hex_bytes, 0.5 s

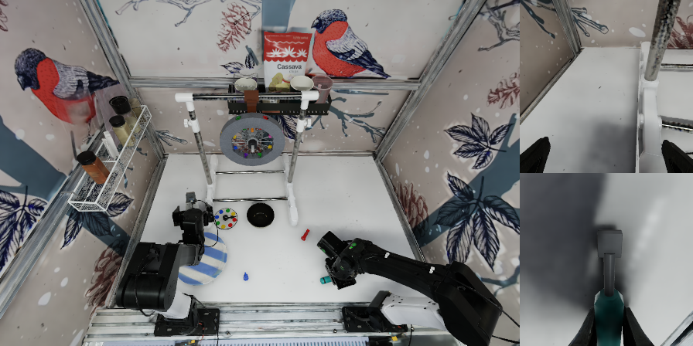R 283 880 228, 2 100 -1, 28 -1 -96, 21. L -257 796 469, -29 36 89, 96 12 27, 99. Camera 894, 1 77 63, 100 -1 0

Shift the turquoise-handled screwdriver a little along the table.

7FE7FD7907FE81F7FA984800800800800800800013
